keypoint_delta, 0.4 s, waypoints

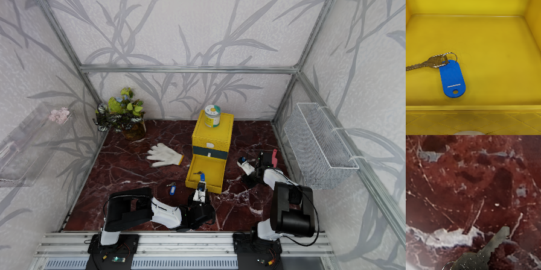R 235 861 415, -26 89 37, 80 -1 59, 36. L 7 846 341, 22 39 89, 97 0 -24, 36. Camera 887, 1 77 64, 100 -1 0

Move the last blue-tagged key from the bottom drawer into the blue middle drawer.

R495470494503500505497500499 L500499497465502506535502490
